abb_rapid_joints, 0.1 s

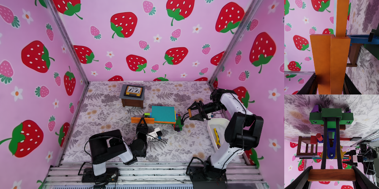R joints -13 101 80 -82 -50 75, 307 -242 168, 6 77 -63, -100 7 0, 68. L joints -68 104 22 89 -64 96, 263 60 156, 100 -6 2, 2 1 -100, 41. Camera -122 61 885, 64 0 -77, -1 -100 -1
T_ROB_R: MoveAbsJ [-12.6,100.9,79.8,-81.5,-49.5,74.8], vmax, fine, tool0;
T_ROB_R: g_MoveTo 67.7;
T_ROB_L: MoveAbsJ [-67.9,104.4,22.0,89.0,-64.1,96.3], vmax, fine, tool0;
T_ROB_L: g_MoveTo 41.0;

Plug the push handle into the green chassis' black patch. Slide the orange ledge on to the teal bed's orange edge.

T_ROB_R: g_MoveTo 26.8;
T_ROB_L: MoveAbsJ [-69.6,106.8,26.0,87.8,-65.3,96.6], vmax, fine, tool0;
T_ROB_L: g_MoveTo 0.0;
